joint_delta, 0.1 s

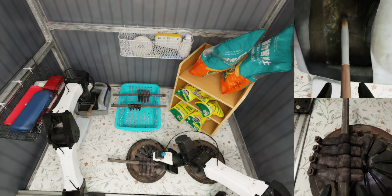R joints 38 74 32 -11 -37 -39, 165 -40 97, -1 78 -63, 100 1 -1, 34. L joints 8 126 117 -66 -7 3, 484 390 121, 23 14 -96, 11 -99 -12, 35. Camera -47 17 871, 62 2 -78, 6 -100 2

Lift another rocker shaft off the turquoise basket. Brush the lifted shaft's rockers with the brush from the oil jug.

R489456546379513488499 L500500500500500500501
